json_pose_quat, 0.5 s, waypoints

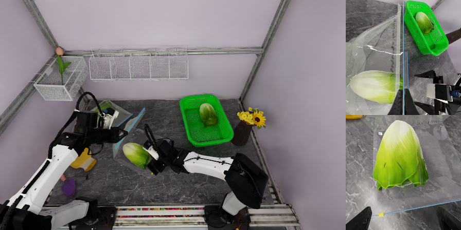R 232 31 105, 36 55 -75, 83 -55 0, 91. L 295 158 249, 49 -61 -62, -35 -79 50, 3. Camera -127 -65 894, 63 0 -77, -1 -100 -1
{"right": {"position": [0.232, 0.031, 0.105], "rotation": [0.167, -0.825, -0.442, -0.309], "gripper": 0.091}, "left": {"position": [0.295, 0.158, 0.249], "rotation": [0.308, 0.897, -0.091, 0.305], "gripper": 0.003}}

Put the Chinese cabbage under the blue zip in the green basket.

{"right": {"position": [0.247, 0.065, 0.105], "rotation": [0.175, -0.820, -0.435, -0.328]}, "left": {"rotation": [0.307, 0.898, -0.088, 0.303], "gripper": 0.000}}
